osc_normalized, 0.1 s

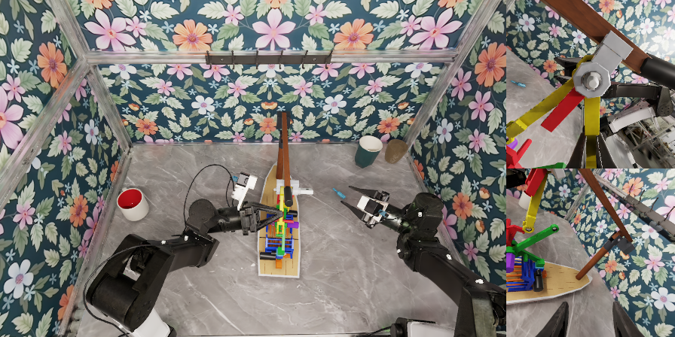R 337 -199 224, 61 79 -8, 66 -45 61, 42. L 269 7 253, 5 -99 13, -69 6 73, 11. Camera -107 72 900, 63 -1 -78, -1 -100 0

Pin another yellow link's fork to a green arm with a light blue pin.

[0.027, -0.063, -0.049, -0.002, 0.070, -0.050, 0.19, 0.000, 0.000, 0.000, 0.000, 0.000, 0.000, 1.00]
